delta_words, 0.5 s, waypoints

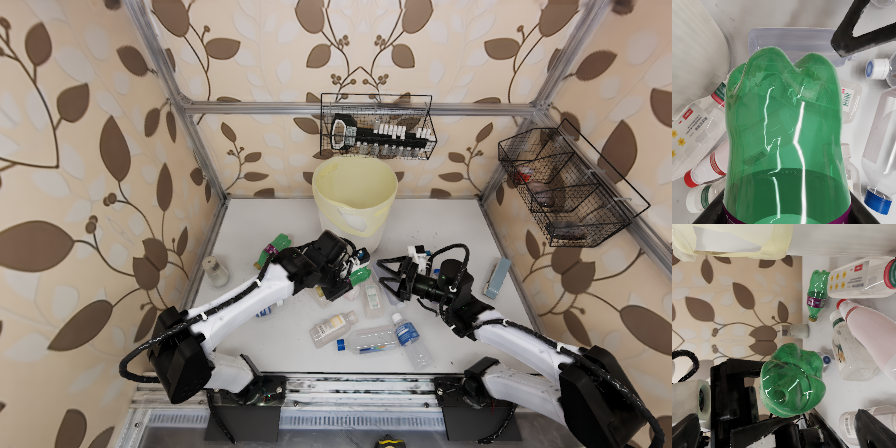R 127 673 377, -88 15 44, 17 99 0, 94. L 17 698 368, 41 85 32, 43 13 -89, 58. Camera 883, 0 77 63, 100 0 0

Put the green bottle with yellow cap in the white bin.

R left 44 up 4 away 17 tipnear 2 ccw 1 tipleft 2 close 14 L right 13 up 18 away 5 tipaway 4 cw 6 tipright 2 close 27
